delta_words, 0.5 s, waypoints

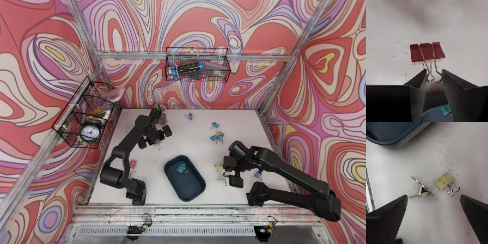R 242 745 316, -30 93 22, 18 -17 97, 71. L -139 746 478, 9 97 21, 90 -17 41, 17. Camera 883, 1 76 64, 100 -1 0

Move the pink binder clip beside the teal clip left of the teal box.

R right 0 L left 67 down 47 near 97 tipaway 0 close 17
